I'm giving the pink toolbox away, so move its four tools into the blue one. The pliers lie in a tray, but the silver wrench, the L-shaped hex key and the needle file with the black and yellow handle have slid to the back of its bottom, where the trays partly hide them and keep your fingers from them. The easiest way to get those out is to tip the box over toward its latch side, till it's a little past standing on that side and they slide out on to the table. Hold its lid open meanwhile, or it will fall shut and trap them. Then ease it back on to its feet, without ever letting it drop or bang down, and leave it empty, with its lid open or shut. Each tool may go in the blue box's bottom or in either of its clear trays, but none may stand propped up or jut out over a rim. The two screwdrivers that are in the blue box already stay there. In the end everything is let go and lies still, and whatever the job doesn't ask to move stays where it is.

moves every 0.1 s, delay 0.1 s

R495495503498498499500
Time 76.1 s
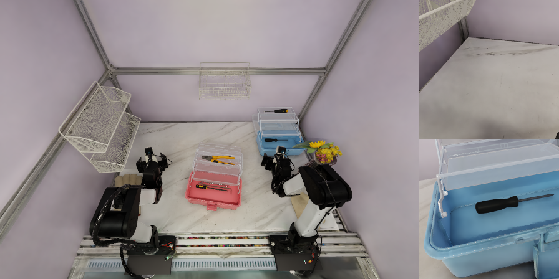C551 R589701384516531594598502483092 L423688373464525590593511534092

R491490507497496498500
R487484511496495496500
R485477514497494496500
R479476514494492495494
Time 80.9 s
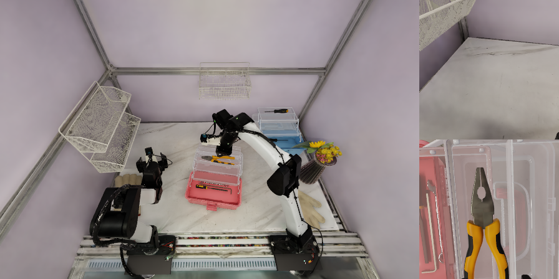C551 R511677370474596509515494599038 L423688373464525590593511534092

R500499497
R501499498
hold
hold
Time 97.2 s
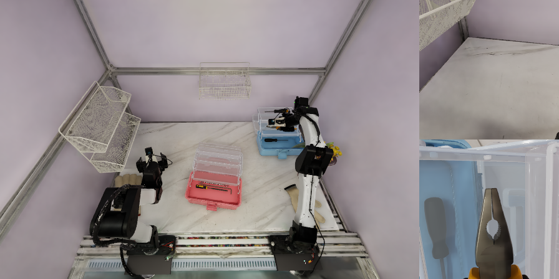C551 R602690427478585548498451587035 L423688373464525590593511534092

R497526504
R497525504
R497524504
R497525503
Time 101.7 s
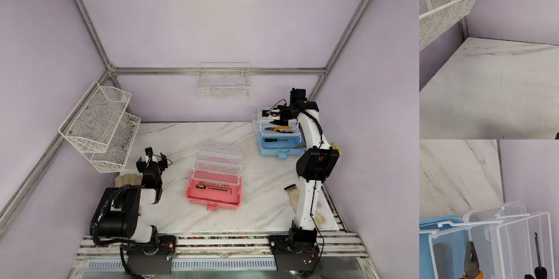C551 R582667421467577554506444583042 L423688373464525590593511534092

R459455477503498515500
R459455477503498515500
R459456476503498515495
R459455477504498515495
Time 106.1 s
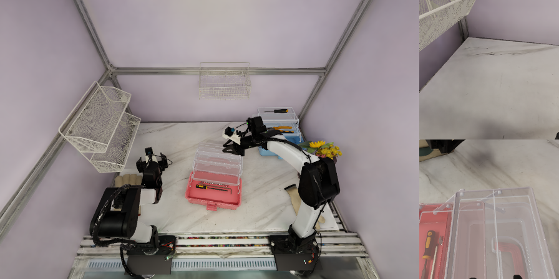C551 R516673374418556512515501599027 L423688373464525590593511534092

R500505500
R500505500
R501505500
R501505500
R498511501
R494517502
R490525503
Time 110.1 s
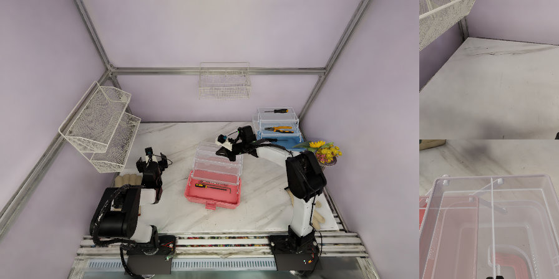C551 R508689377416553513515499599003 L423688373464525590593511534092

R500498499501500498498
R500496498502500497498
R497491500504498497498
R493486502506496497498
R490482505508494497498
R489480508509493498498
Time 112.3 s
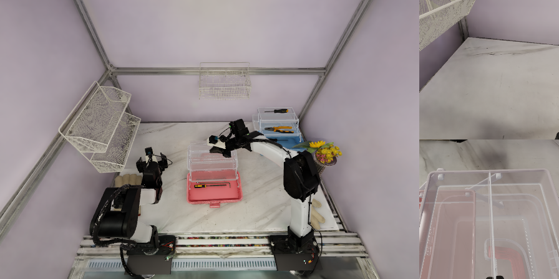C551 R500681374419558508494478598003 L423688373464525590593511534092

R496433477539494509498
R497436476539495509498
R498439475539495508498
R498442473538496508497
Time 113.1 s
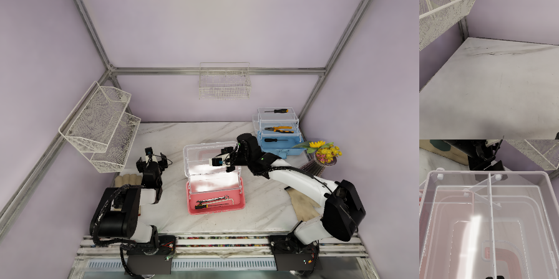C551 R501663350415545527491437577003 L423688373464525590593511534092

R502465469534499506497
R504470468532500505497
R504476467531501504497
R505481466531502504497
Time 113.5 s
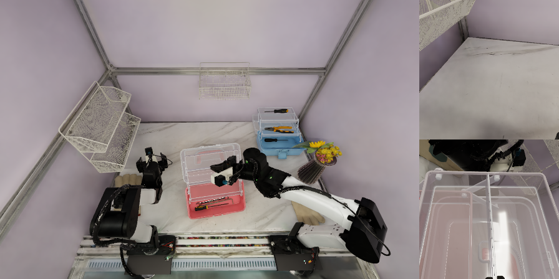C551 R501656337412533534493420559004 L423688373464525590593511534092

R506487466530502503497
R506493468528503502496
R506498469526504501496
R506502470525504500496
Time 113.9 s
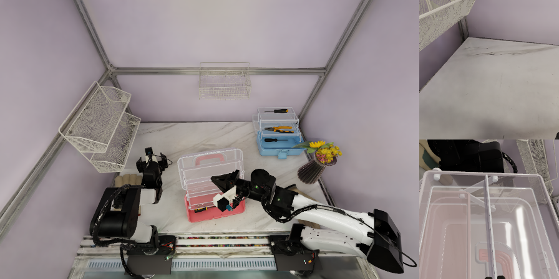C551 R501653322410519539496407536005 L423688373464525590593511534092

R507507471523505499496
R507510472522505498496
R508513474521506498496
R509513477521507498496
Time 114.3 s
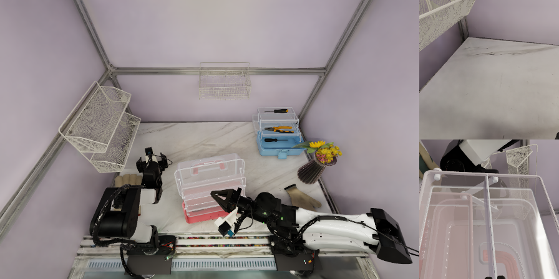C551 R501655307408507539499401515005 L423688373464525590593511534092

R510509485520508499496
R509501493519510501496
R509491502517511504496
R509483505515511506496
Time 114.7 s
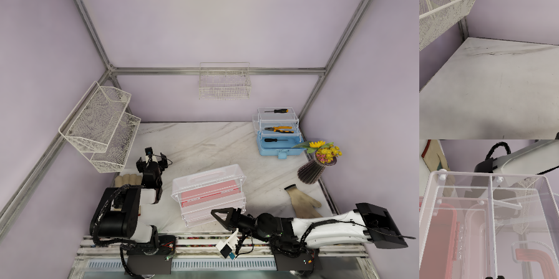C551 R501664296407508536492400501004 L423688373464525590593511534092

R508476510513510508497
R506476512513509507497
R505478513512508506497
R505480512512507505497
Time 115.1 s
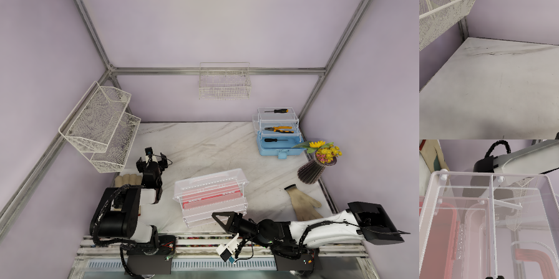C551 R502666294408504539494400494004 L423688373464525590593511534092

R505482511512506504497
R505483510512505503497
R504485510512505502497
R504486510512505502497
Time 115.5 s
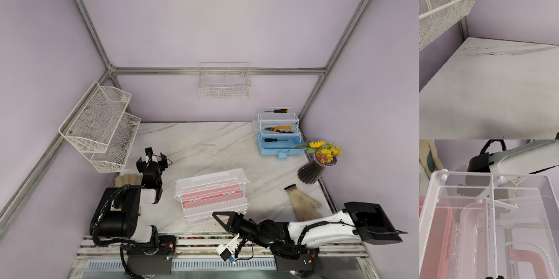C551 R503665295409499541496401489004 L423688373464525590593511534092

R504488510513505501497
R504490510513505501497
R504490511513505500497
R503491511512504500497
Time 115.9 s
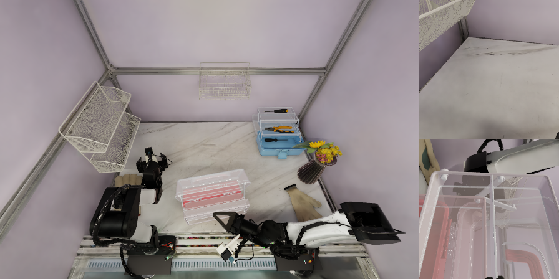C551 R503665295409496541497401485004 L423688373464525590593511534092

R503492511512504499497
R503493510513504499497
R503494509513504499497
R503494509513504499497
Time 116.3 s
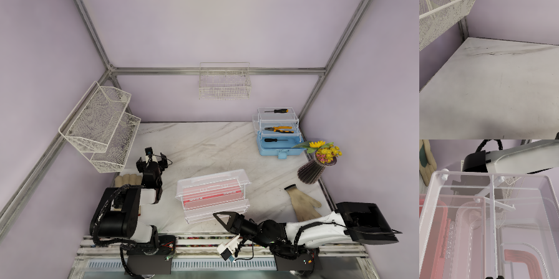C551 R503666295409494540498402481004 L423688373464525590593511534092

R503494510513504498497
R504494511513505499497
R504494511513505498497
R503495511513505498497
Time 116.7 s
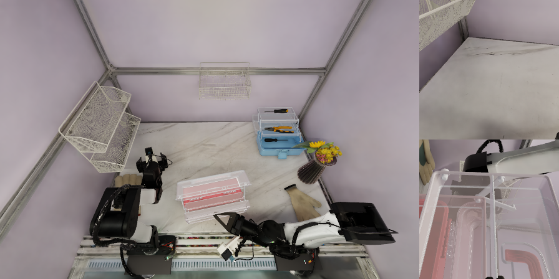C551 R504667295408492539498403476004 L423688373464525590593511534092

R503494512513505498497
R503495512513505499497
R503495511513505499497
R503494511512505499497
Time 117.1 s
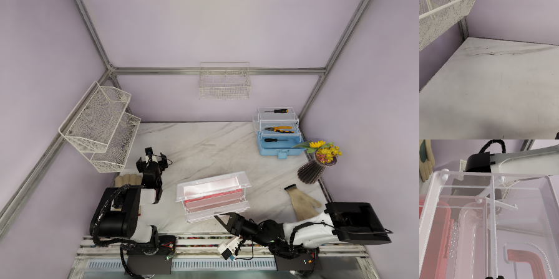C551 R504669295408491538497404471004 L423688373464525590593511534092

R503492511512505500497
R504491512511505501497
R504492512511505501497
R503490511511505501497
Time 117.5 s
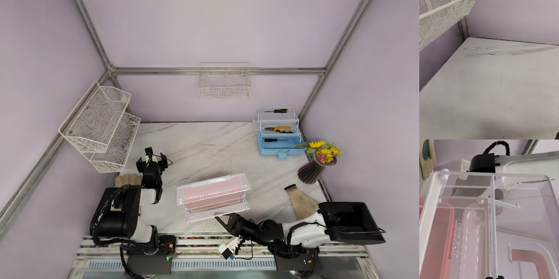C551 R504671296408491538495406466004 L423688373464525590593511534092

R503489511511505501497
R503488511510505502497
R503487511509505502497
R502486510508505503497
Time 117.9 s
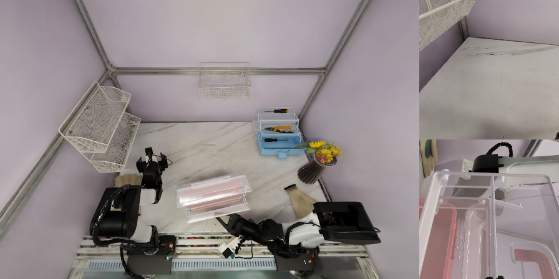C551 R504672296408491537494407463004 L423688373464525590593511534092

R502485510507505503497
R502485510507505503497
R502484510506505503497
R502485509506504503497
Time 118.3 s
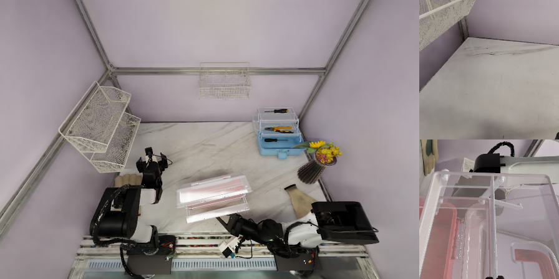C551 R505672297408491538493408461003 L423688373464525590593511534092

R501486506505503504497
R500488503504502503497
R499491501503501502497
R498493500
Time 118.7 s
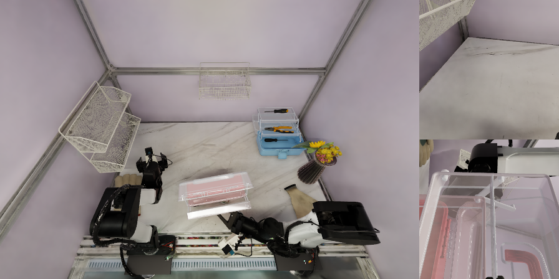C551 R505670299409488540494409459003 L423688373464525590593511534092

R498495499
R499497499
R499500498
R499501498
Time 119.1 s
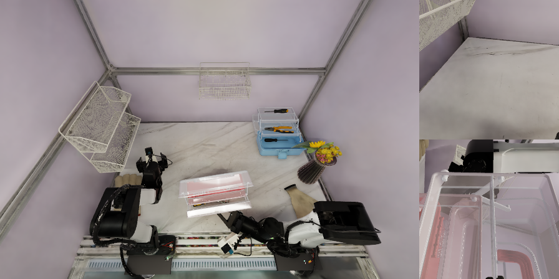C551 R505668299410486541495409458003 L423688373464525590593511534092

R499502498
R499502498
R499502498
R499502498
R499502498
R499502498
R499502498
R499500501499499499497
R500498504498500499497
R500495508495500500497
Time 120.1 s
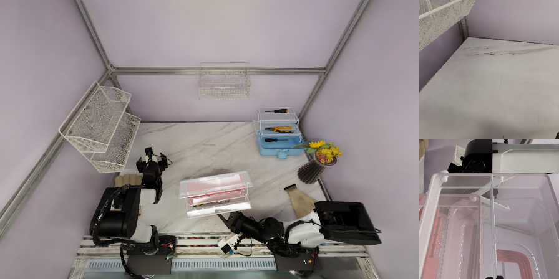C551 R505668299409486540495410457003 L423688373464525590593511534092

R500492513492501501497
R501492519487502501497
R501493523482501501497
R501490525477501503498
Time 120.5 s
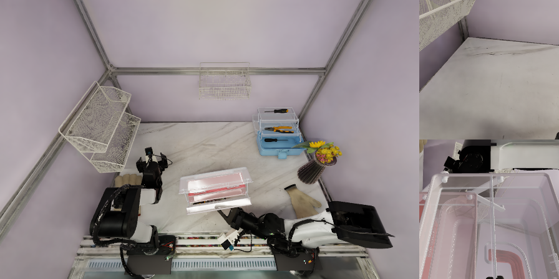C551 R505665303410488541493410458003 L423688373464525590593511534092

R501488525474500506498
R500487524472499507498
R500487524471498508498
R498487526469499508498
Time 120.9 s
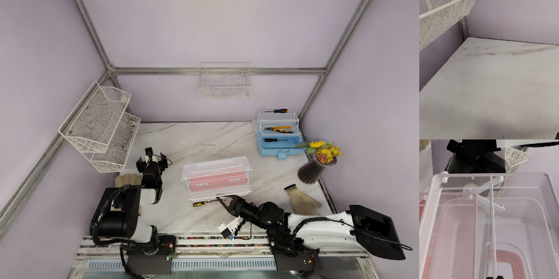C551 R506661312411494546490405469003 L423688373464525590593511534092

R495486527468500508498
R494487529468500507498
R494488530467500508498
R494490531467500508498
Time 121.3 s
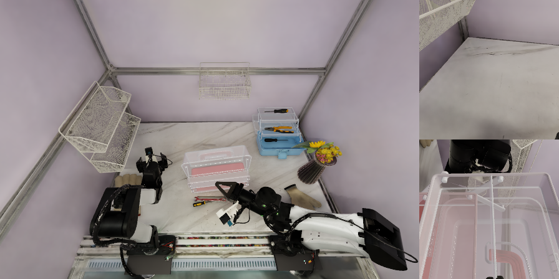C551 R506658322413504549489401488003 L423688373464525590593511534092

R494491531467501509498
R494492531467501509498
R494493531467501510498
R494493531467502510498
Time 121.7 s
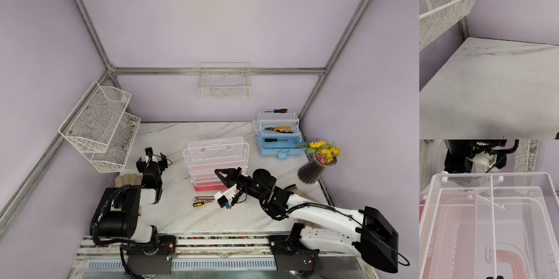C551 R505655335415514551489401509003 L423688373464525590593511534092

R493495531467502509498
R493498533465503509498
R494501535463504508498
R495506536462505508498
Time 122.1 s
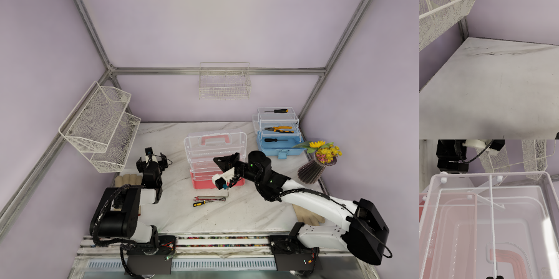C551 R504653348416523550491404528003 L423688373464525590593511534092

R496510535462506508498
R497516534462506508498
R497520533461506508498
R498525532460506508498
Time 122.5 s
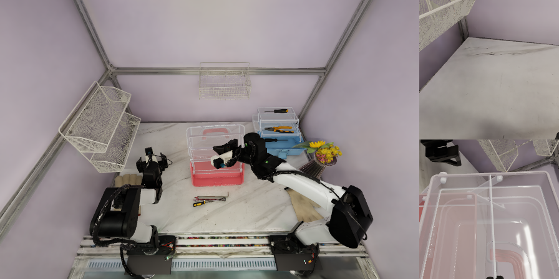C551 R504653362418532548494413548002 L423688373464525590593511534092

R499530530459507507498
R500535528459507507498
R501540526459507506498
R500545523459506506498
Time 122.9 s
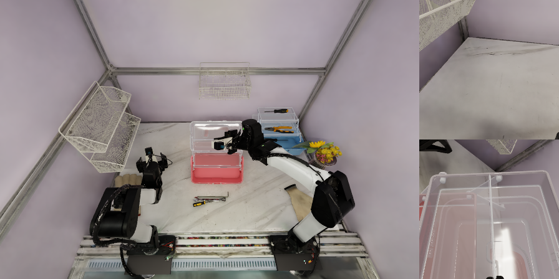C551 R506656376419539544500425566002 L423688373464525590593511534092

R499549521458506505498
R497552517458505505498
R496554513458504504498
R496556509459503504498
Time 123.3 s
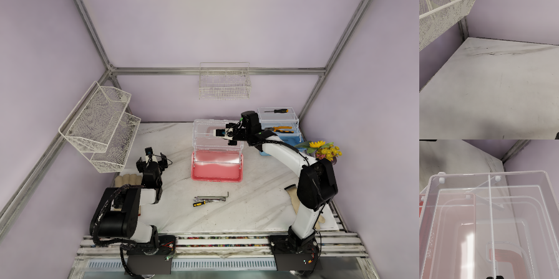C551 R508662388419545539505440580003 L423688373464525590593511534092

R495559506458502503498
R495559502459502503498
R495560498459502502498
R496559494460502502498
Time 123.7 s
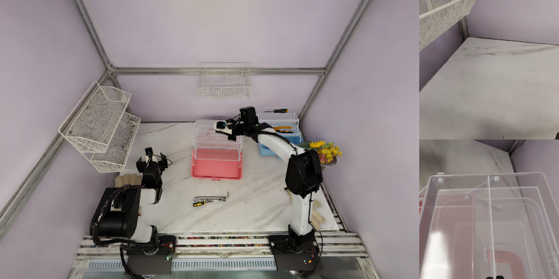C551 R508669397418548531506454589003 L423688373464525590593511534092

R496555494462502501497
R497545496467503501497
R498533499472504502497
R498520498478505502497
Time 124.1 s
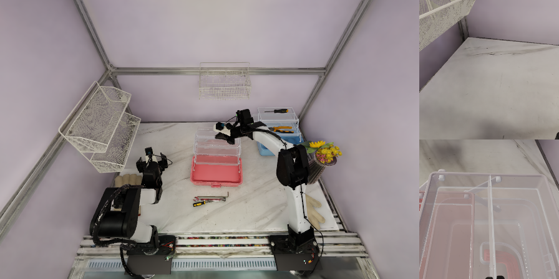C551 R508683399418554517504477597004 L423688373464525590593511534092

R498514499481505502497
R497511500483505503497
R497510501484505503497
R497510501484505503497
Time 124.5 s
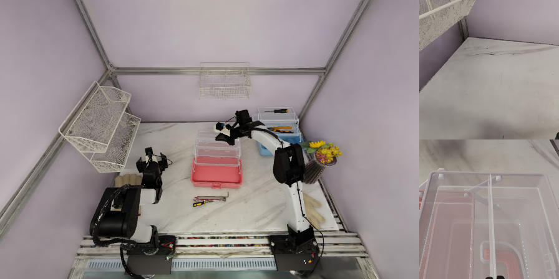C551 R508687400418556513504484599003 L423688373464525590593511534092

R497510502484505503497
R497510502484505503497
R497510502484506503497
R497509502485506503497
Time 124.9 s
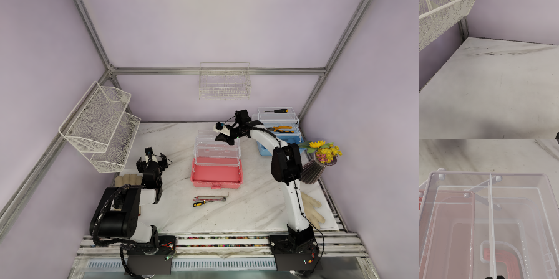C551 R508689401418557510504488599003 L423688373464525590593511534092

R497509501485506503497
R497509500485506503497
R497509499486506503497
R497508499486506503497
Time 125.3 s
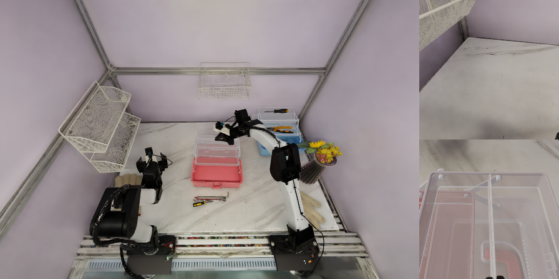C551 R508689401418557509503489599003 L423688373464525590593511534092

R497509499486506503497
R497509499486506503497
R497508499486506503497
R497508499487506502497
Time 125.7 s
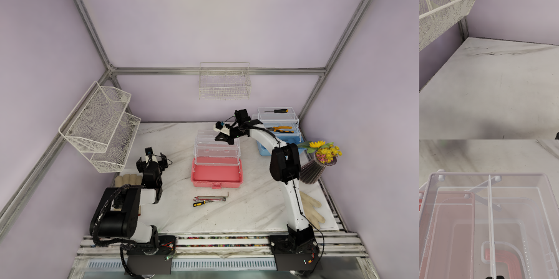C551 R508689401417556508503491599003 L423688373464525590593511534092

R499508500489506501497
R499507499491506500497
R499506498492505500497
R500506498493504499498
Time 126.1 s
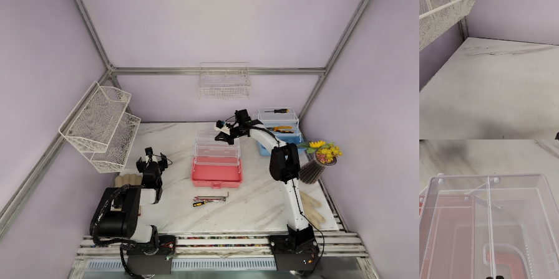C551 R507689402416554507506496600003 L423688373464525590593511534092

R500506498495503498498
R501506498496502498498
R501506498497502498498
R501506498498501498498
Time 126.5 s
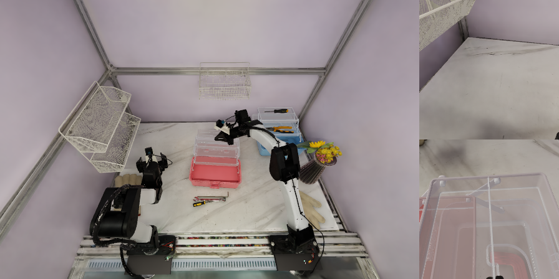C551 R507689402416553507508499600002 L423688373464525590593511534092

R501506498
R501506498
R501505497
R501505497
R501505497498500498536
R501505497499500498536
R501504497499500499524
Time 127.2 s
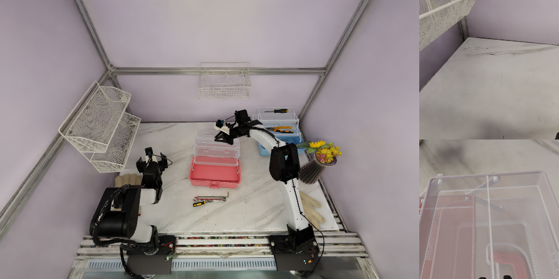C551 R507690402416554508509499600025 L423688373464525590593511534092

R502502498
R502502497
R502502497
R502502497
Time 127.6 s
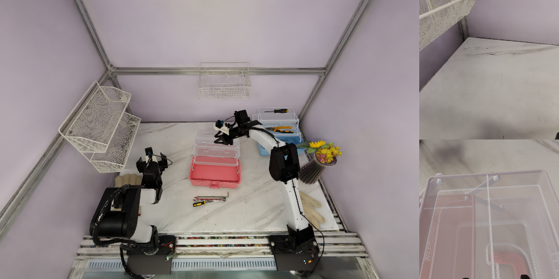C551 R507690402416554508509499600037 L423688373464525590593511534092

R503495498
R504488498
R505474500501500501500
R506460502503499502500
R506447504505499503500
R506435506507499505500
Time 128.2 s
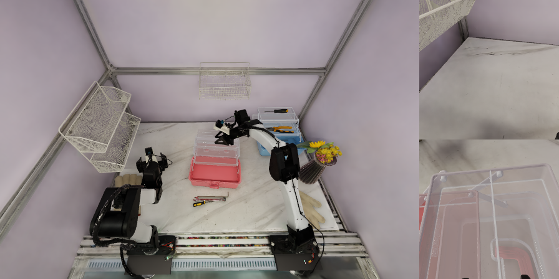C551 R508689401418557507510503599037 L423688373464525590593511534092

R503431503508498505500
R502434498506498504500
R499442490504498501500
R497451483502498498500
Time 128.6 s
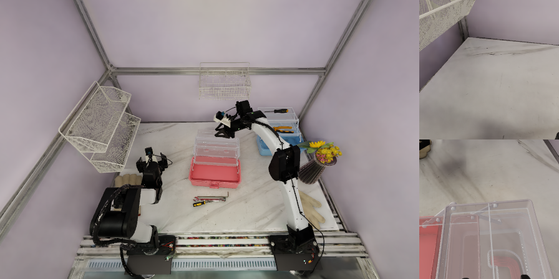C551 R508674402418556509510499599037 L423688373464525590593511534092

R493462476499498495500
R489468471499498494500
R489476464497499492500
R491481459496500490500
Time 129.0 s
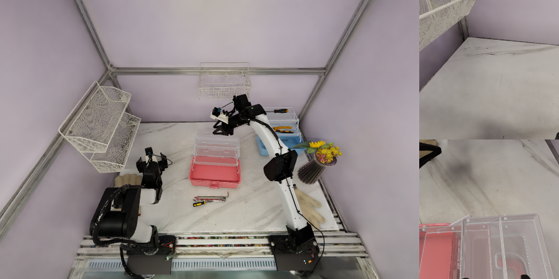C551 R505666398421561509509498600037 L423688373464525590593511534092

R494478458498500489500
R497467456501500489500
R500458456503500489500
R503458457504500489500
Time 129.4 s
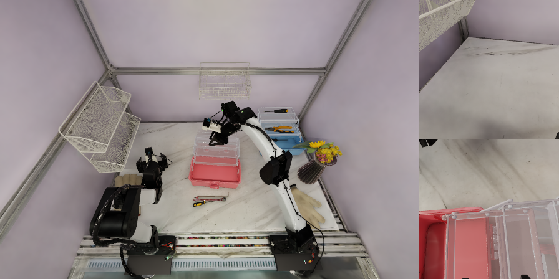C551 R500674383436576498508509599037 L423688373464525590593511534092

R507463459503500489500
R510468460503500489500
R512471461503499489500
R513474462504499490500
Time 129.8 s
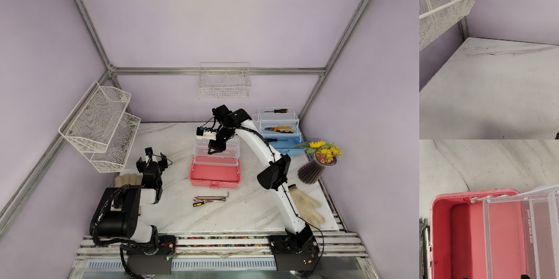C551 R499674369451587494508511599037 L423688373464525590593511534092

R513477464506499491500
R514479464507498491500
R512479469510498493500
R511480473511498494500
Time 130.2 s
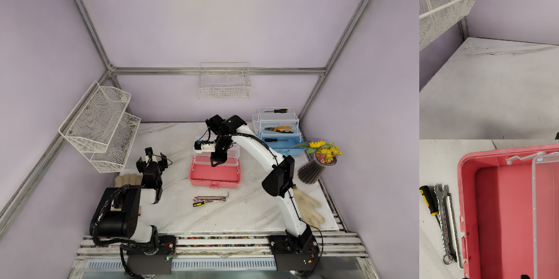C551 R504678355471595489507514599037 L423688373464525590593511534092

R512486475511498495500
R511489478511498496500
R510493480511498497500
R507495481510498499500
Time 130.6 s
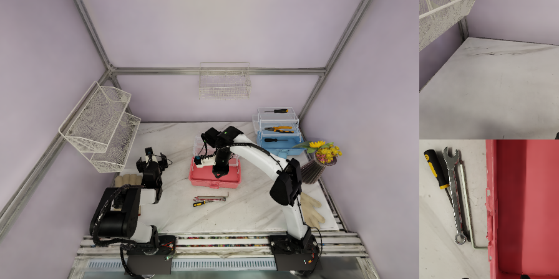C551 R509684343488599491504510599037 L423688373464525590593511534092

R503498483510498501495
R500500484510499503495
R494502486509500506493
R490502490508500509495
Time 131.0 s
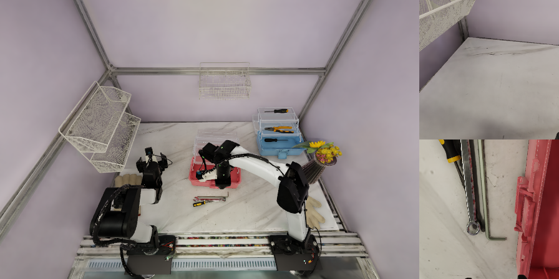C551 R514693333501600493501507600032 L423688373464525590593511534092

R486494497507501511500
R484491500507501512495
R483488501507502513495
R484488499506501513500
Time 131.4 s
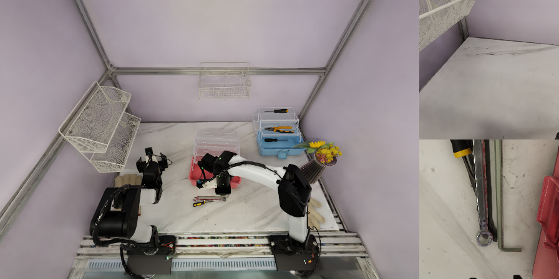C551 R514701329503600495501505600026 L423688373464525590593511534092

R484486500505501512500
R483483502505501512500
R484482503504501512500
R486482502504501511500
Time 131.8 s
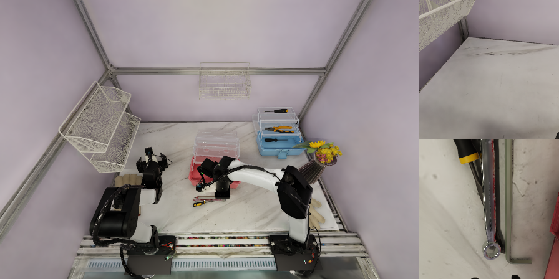C551 R514705326502600497501503600024 L423688373464525590593511534092

R486482502504500511500
R486481501504500511500
R485480502503500511500
R486478503503500511500
